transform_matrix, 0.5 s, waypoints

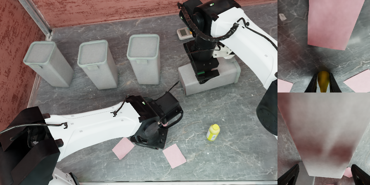R 407 -62 101, 4 7 -100, -95 -30 -6, 92. L 182 85 16, 0 0 -100, -19 -98 0, 19. Camera 8 4 697, 46 18 -87, 8 -98 -16
right matrix: 0.303 -0.952 0.042 0.407 -0.951 -0.300 0.073 -0.062 -0.057 -0.062 -0.996 0.101; gripper: 0.092
left matrix: 0.982 -0.189 0.001 0.182 -0.189 -0.982 -0.004 0.085 0.002 0.004 -1.000 0.016; gripper: 0.019

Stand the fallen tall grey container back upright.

right matrix: 0.309 -0.951 -0.006 0.409 -0.950 -0.309 0.048 -0.060 -0.047 -0.009 -0.999 0.071
left matrix: 0.983 -0.186 -0.005 0.181 -0.186 -0.983 0.006 0.087 -0.006 -0.005 -1.000 0.014; gripper: 0.006
